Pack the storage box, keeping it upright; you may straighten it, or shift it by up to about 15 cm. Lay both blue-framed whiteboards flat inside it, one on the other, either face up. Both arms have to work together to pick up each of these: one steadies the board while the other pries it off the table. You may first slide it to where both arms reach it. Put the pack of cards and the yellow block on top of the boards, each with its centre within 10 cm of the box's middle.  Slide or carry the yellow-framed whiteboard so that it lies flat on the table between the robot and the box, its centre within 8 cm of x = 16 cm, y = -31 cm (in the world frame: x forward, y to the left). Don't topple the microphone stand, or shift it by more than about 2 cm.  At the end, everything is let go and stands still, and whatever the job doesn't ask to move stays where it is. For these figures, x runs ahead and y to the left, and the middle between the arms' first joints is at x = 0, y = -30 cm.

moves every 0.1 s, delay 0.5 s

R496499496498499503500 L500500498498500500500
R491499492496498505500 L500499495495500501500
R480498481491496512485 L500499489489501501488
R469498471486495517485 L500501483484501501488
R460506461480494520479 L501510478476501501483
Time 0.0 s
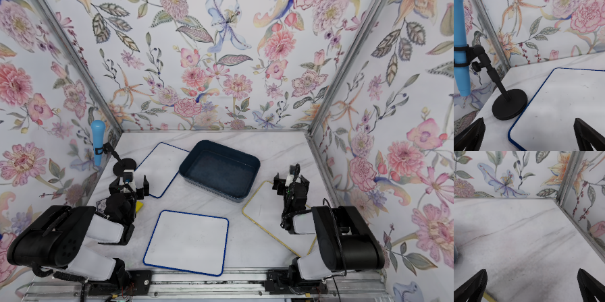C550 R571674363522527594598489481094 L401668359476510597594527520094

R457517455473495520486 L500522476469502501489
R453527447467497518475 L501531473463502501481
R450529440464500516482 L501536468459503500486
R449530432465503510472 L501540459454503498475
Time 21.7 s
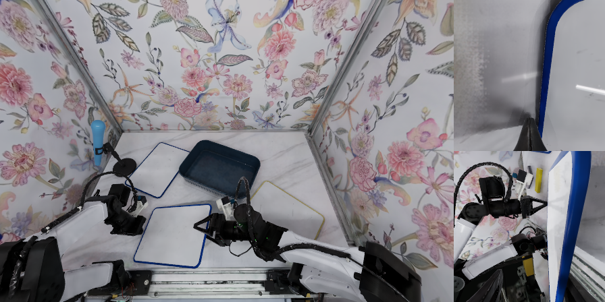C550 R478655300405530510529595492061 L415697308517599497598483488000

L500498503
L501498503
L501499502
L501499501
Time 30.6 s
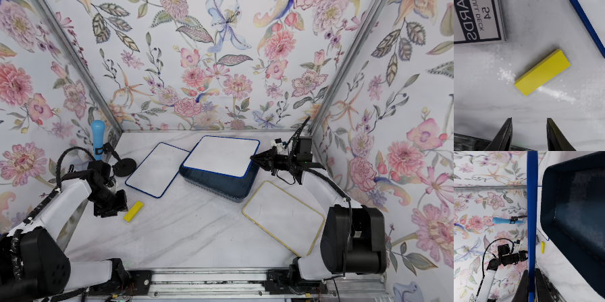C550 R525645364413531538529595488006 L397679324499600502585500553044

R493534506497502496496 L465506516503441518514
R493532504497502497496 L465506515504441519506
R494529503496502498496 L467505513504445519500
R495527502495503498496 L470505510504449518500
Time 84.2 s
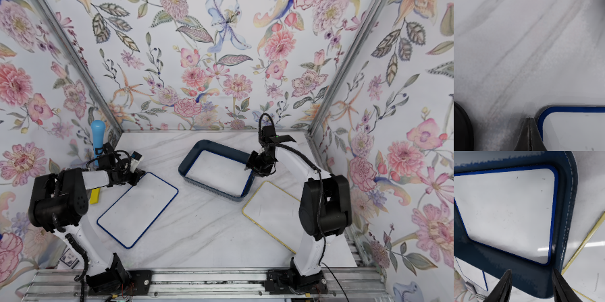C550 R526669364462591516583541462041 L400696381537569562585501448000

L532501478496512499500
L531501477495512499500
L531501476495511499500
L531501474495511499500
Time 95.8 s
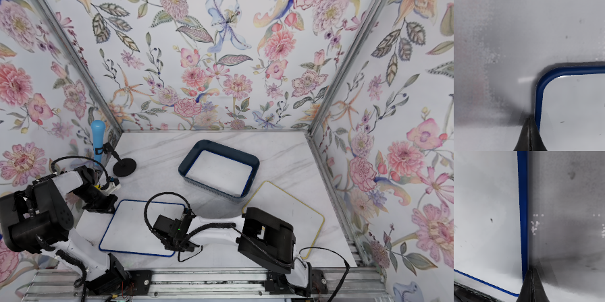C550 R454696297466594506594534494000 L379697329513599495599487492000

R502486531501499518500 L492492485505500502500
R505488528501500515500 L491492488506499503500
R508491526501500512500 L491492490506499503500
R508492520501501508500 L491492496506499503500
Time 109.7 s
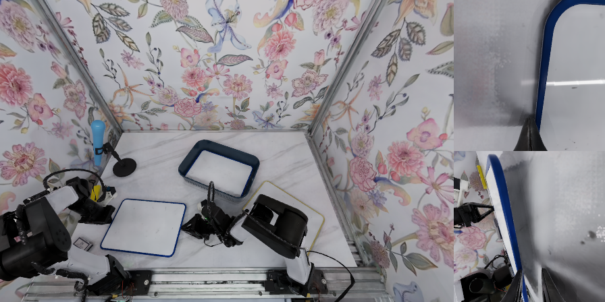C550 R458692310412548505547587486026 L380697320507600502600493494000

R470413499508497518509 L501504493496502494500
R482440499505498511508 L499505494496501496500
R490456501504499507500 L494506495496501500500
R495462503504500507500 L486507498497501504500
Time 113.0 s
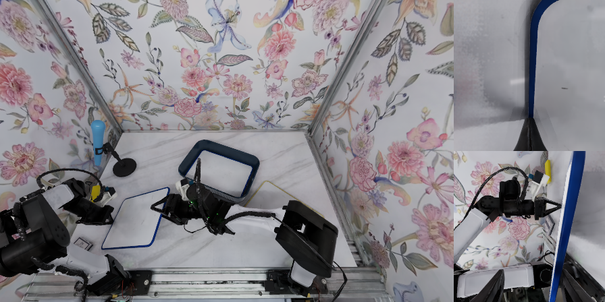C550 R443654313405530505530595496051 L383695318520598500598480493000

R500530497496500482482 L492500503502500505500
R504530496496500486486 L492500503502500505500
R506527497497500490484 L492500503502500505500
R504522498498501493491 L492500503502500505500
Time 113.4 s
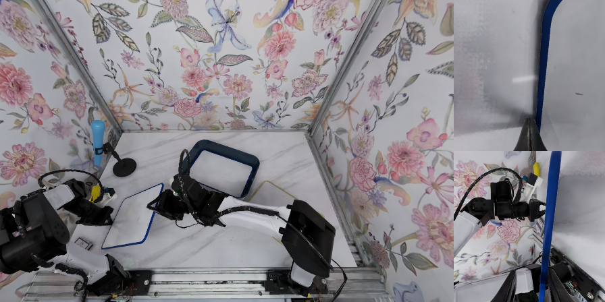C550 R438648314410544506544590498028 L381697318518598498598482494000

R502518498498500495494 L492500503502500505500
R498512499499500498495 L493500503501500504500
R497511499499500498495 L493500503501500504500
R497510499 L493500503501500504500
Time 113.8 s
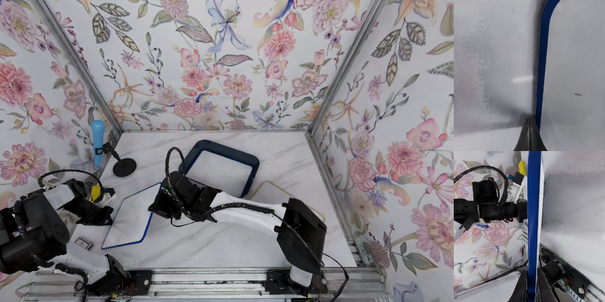C550 R438652313416555505555584496007 L381697318518598498598482494000

R497510499 L493500503501500504500
R497510499 L494500502501500504500
R497508499 L494499502501500503500
R498506499 L496500502
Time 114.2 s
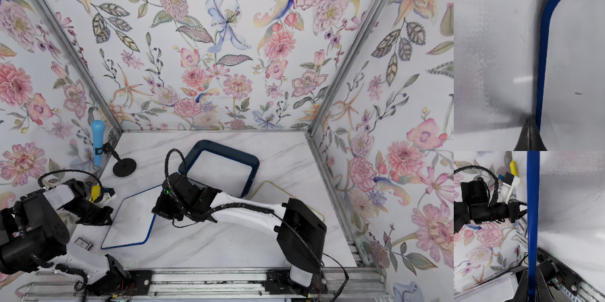C550 R439654313418557505557582496006 L381697318517599499598483493000

R499505498 L498500502
R499504498
R500504498
R500503498
R501503498
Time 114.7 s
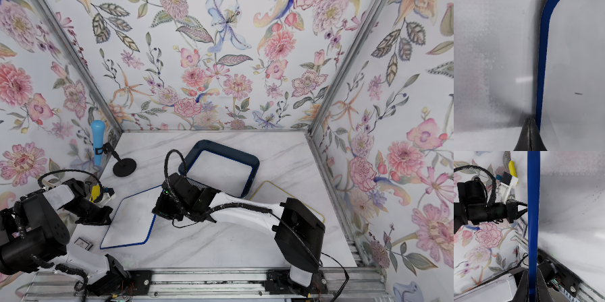C550 R439655314418558505558582496006 L379697318514599499599486493000

R501503498
R501503498
R501503498
R501503499
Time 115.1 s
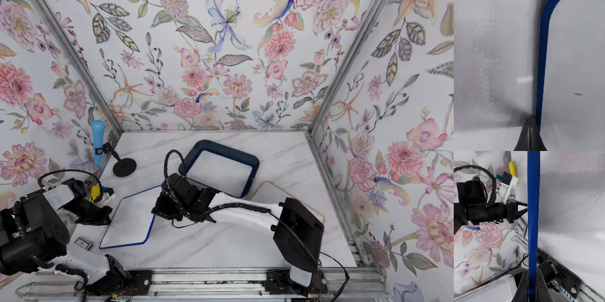C550 R438655313418557505557582496006 L379697318513599499599487493000

R501503499
R501503499
R501503499
R501503499
R501503499 L501494501
R501503499 L501489501
R501503499 L496477501
R502503499 L491465502
R505495500499500502496 L493454506503498501500
R507488501499501505496 L496449510504497504500
R518474504500502508496 L525444515511490508500
R528459508500502512496 L549440522518484512500
R545448519500504512496 L563442526524481509500
R555440532501505512496 L560449524526477504500
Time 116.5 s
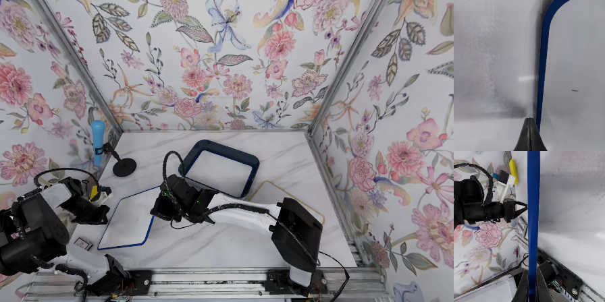C550 R437656313418557505557582496006 L375692319511599499599489494000

R560437543504507513496 L539464518520477499500
R560435544506506514496 L524475514515479497500
R560438539508503514496 L511483509510485496500
R559442535509501514496 L505487505507490497500
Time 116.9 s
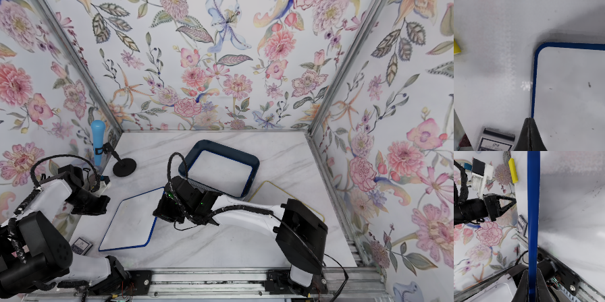C550 R443656312417556503556582493006 L387677326498599515600503497000

R560447533510501514496 L502488504506494498500
R561451531511501513496 L502488503505497499500
R562454530512500513496 L502489503505498499500
R562455529513500513496 L503488502504499500500
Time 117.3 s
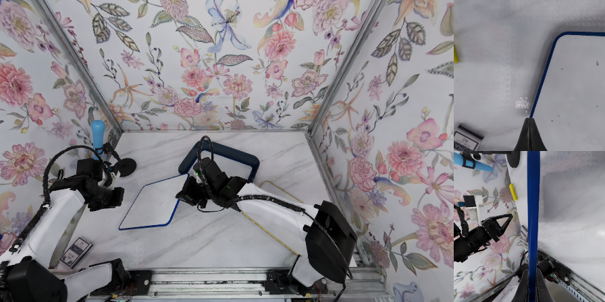C550 R463647328417555512553583482006 L397670330494595529599502514000

R562459528515500514496 L503490502504500500500
R562461526516500514496 L502492502
R561464525518500513496 L501495502
R560467525519500513496 L500496502
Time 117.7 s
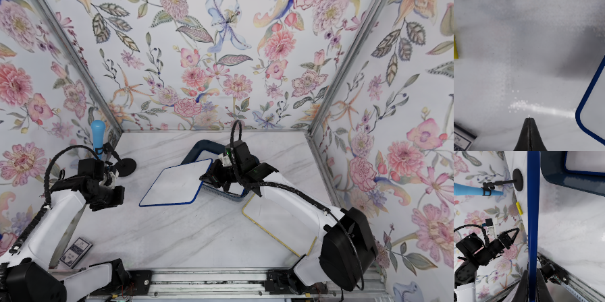C550 R483642342416551519547585476006 L397670331493595530598501519000

R552474524519500512496 L500497502
R545482524518499510496 L500497502
R529486519517497508496
R518483515518496507496
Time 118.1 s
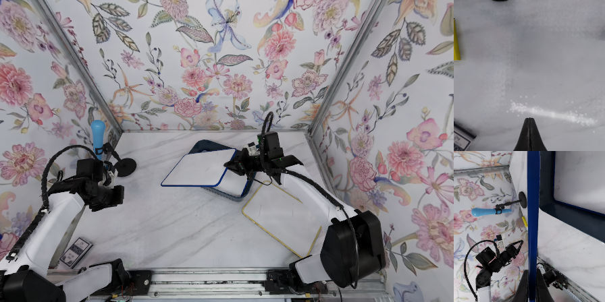C550 R505640355415545528538588472006 L398668331493594533598500520000

R507476507518495506496
R503472502518495505496
R501471500517495504496
R502472499516496503496
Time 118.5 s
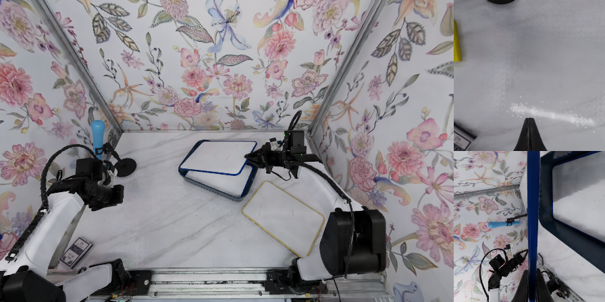C550 R522642364415539536530591472006 L397667331493594534598500520000

R502473499515496503496
R502474499514496503496
R502475499513497503496
R502478499511498502496
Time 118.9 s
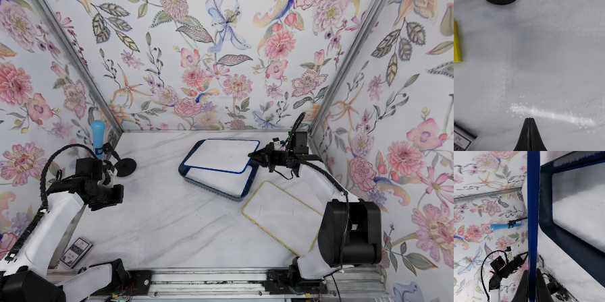C550 R523643366414536536528593475006 L397667331493594534598500520000

R501482498509499501496
R500487499506499500496
R500495500
hold
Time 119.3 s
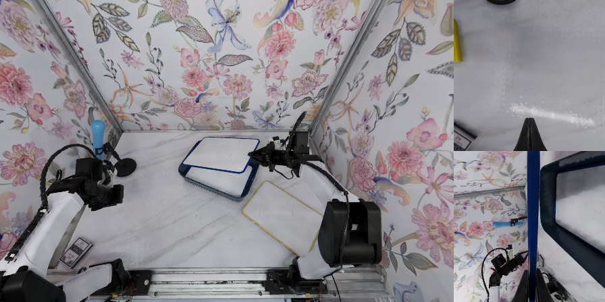C550 R524641367412532536526594480006 L397667331493594534598500520000

R501503502
R501503502
R501503501
R501503501
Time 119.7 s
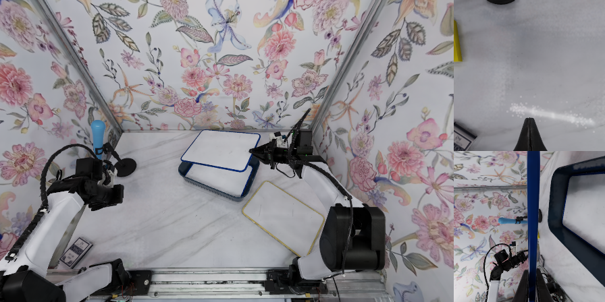C550 R524636366411528537525596489006 L397667331493594534598500520000

R501503501
R501503501
R501502501
R501502502
R500501502
R500501502
R500501502
hold
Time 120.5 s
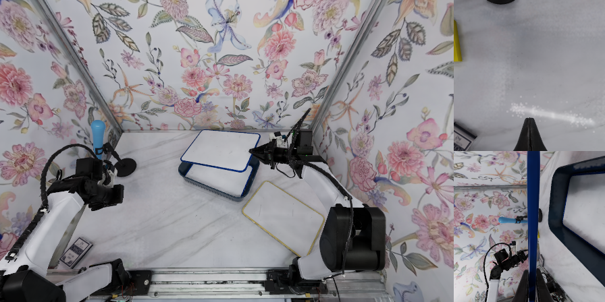C550 R524636366411528537525596489006 L397667331493594534598500520000

hold
hold
hold
R500504500 L489504503501499499514
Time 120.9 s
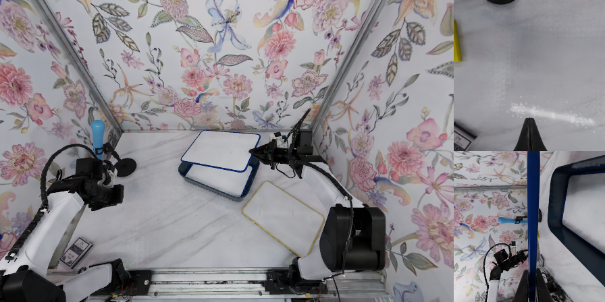C550 R524636366412528537526596488006 L397667331493594534598500520000

R500509500 L479508506503498499509
R500521499499500499496 L454518515507497499526
R499533499499499498496 L436527522511497500519
R497543499497499496496 L425535526513499501533
R494546501497500495496 L424535531515501504522
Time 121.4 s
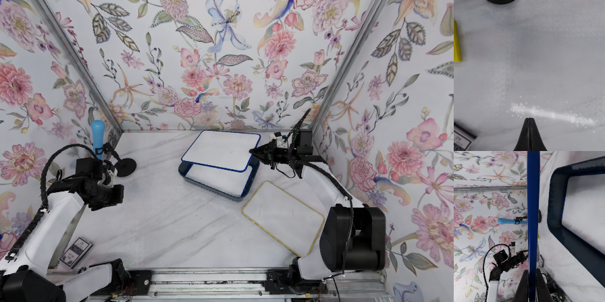C550 R524636366412529537526596488006 L397667331493594533598500519003

R491543503498500493496 L431528534517503506515
R488540503499500493496 L436522534517504508505
R487536503499499494496 L453513528515504508500
R488534503499499494496 L465505524513504508500
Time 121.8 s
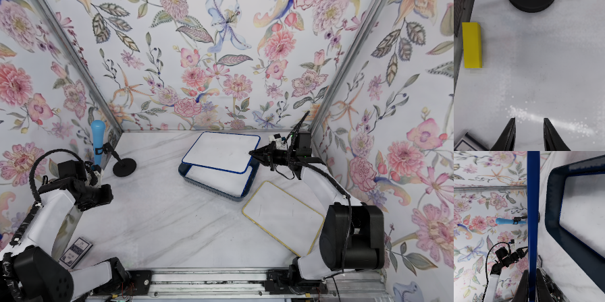C550 R524643366412530537527595486006 L377674334491593537595498530040

R490529503500500496496 L480495520511503506500
R490524502 L489492515508503504500
R490519501 L494493510506502502500
R490516501 L496496506504501501500
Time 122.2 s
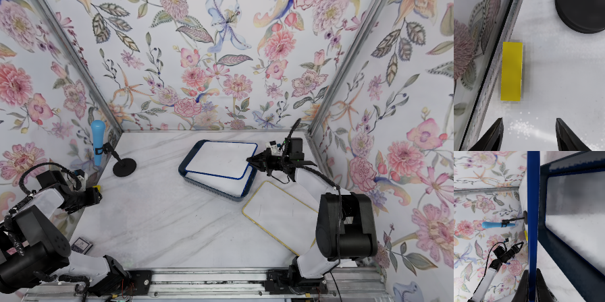C550 R521654367414537536533593483006 L357686340487589545595498532055

R492513500 L498498504503501501500
R494511499 L498499504
R497513498498500498514 L499499503
R498516497497500496500
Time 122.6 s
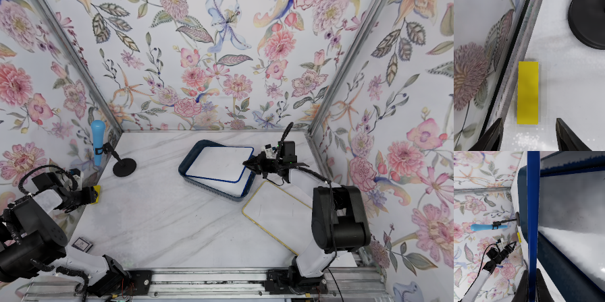C550 R519661369416540536537591483006 L352685344484585551596500529055

R501526497495500492509
R504536496493500487500
R505540496490500483508 L501502499
R505540494489500480508 L501502499
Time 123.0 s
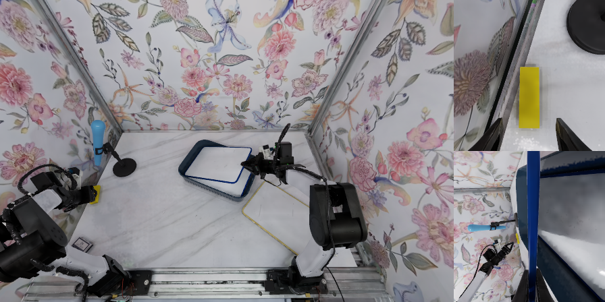C550 R518663370416540536537592484007 L352685345484583553596501529055

R504535493488500476511 L501502499
R504533492486500474507 L501502498
R505531490485501472508 L501501499
R506532488483501470505 L501502498
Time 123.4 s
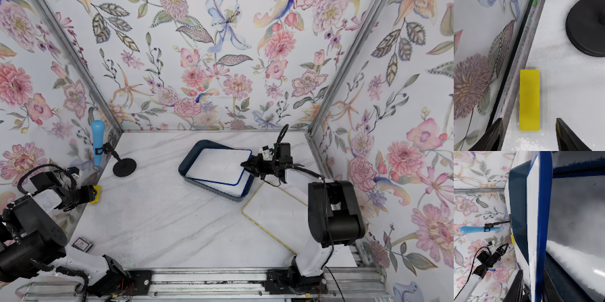C550 R519668370420548535544588481021 L352684346484583554596500528055

R508533485482501470506 L501501499
R510533484482501469500 L501502499
R513529482484501474500 L501501499
R514523481486501478500 L501502499
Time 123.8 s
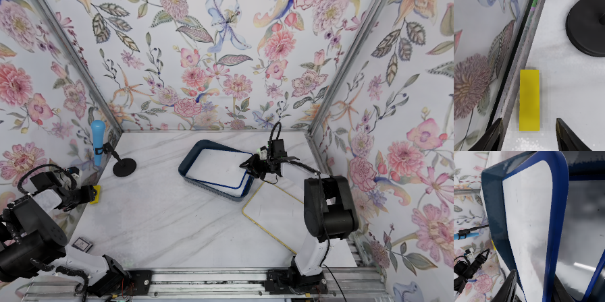C550 R519673372432566531561575476033 L351685346484583554596500528055

R515514481489501484500 L501502498
R515506483491501489500 L501501499
R514500484492501492500
R513495485494500494500
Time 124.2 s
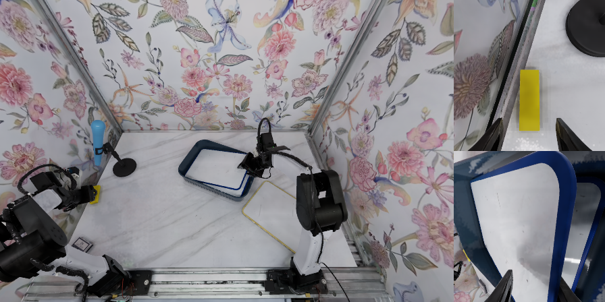C550 R519678372451584524578555469039 L351685346484583554596500528055

R511494486495500496500
R509494486495500497500
R508495487496500497500
R508496488496501497500
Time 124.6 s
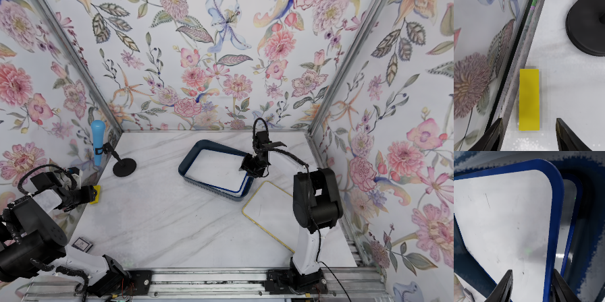C550 R521678370459589519582545465039 L352685345484583554596500528055

R507497488497501497500
R507497489497501497500
R507497490497501498500
R506497490497501498500
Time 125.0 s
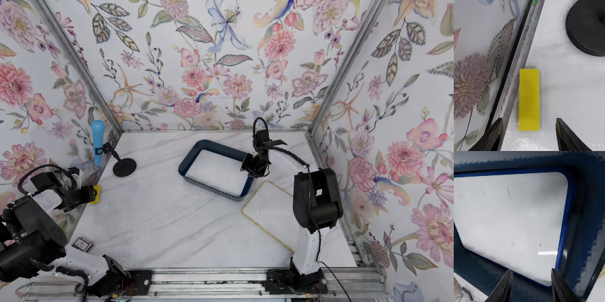C550 R522677369461590517583543465039 L352685345484583554596500528055

R506497491498501498500
R505499493
R503502495
R502505496
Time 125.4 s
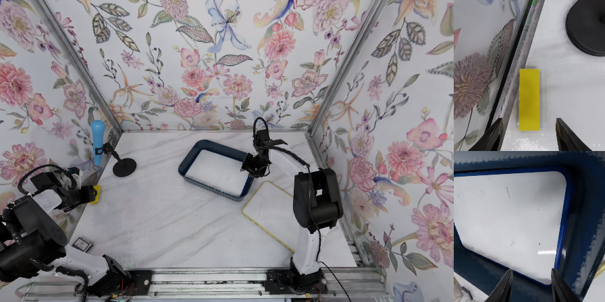C550 R522677368461591516583542465039 L352685345484583554596500528055

R502507496
R501506497
R500504499
hold
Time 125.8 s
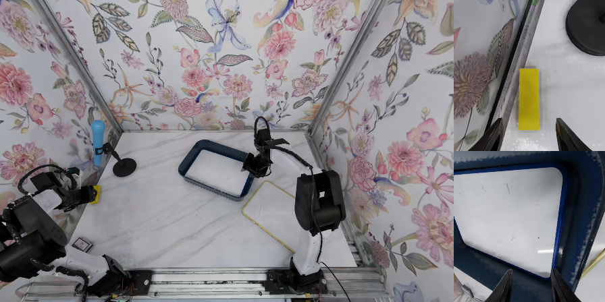C550 R523675367461591517584542465039 L352685345484583553596500528055

hold
hold
hold
R502491500 L499504502
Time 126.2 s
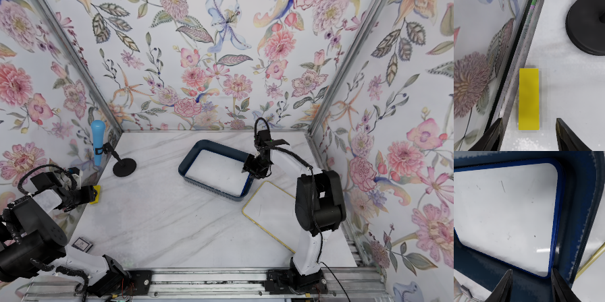C550 R523676366462591515584541464039 L352685345484583553596500528055

R504482499 L498509505
R505477499 L496516509
R505471500 L494522512
R503476500 L494523514
R501482499 L495521516503499502500
R500488499 L496515515503499502500
R500491501 L496511513503499502500
R499490502 L496506510503499501500
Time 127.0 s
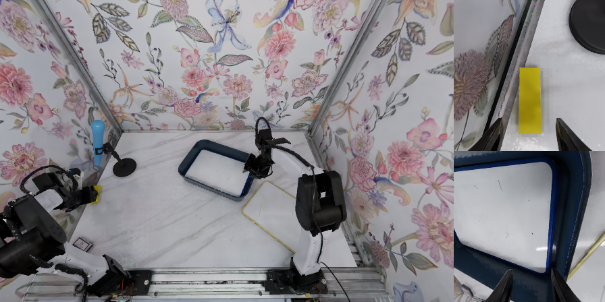C550 R525673366463592514584540462039 L351689346485584552596500529055

R499490503 L497502508
R499491503 L498500506
R500494501 L499500505
R500497500 L500500504
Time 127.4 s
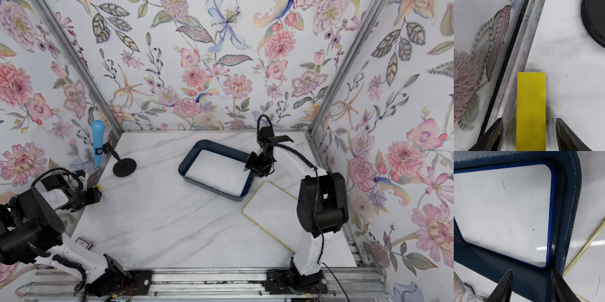C550 R526671365463592514584539462039 L350696349485584552596500529055

L500500504
L500500504
L501501503
hold
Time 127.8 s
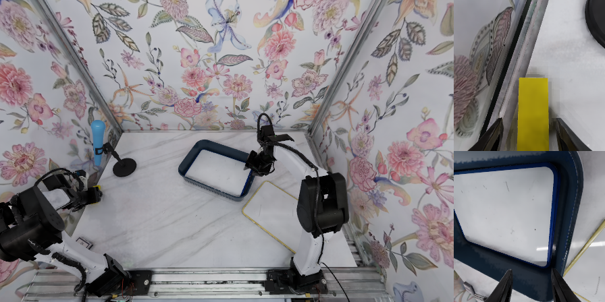C550 R525669365462591515584540463039 L349696350484584553596500529055

hold
hold
hold
L500500499500500500460
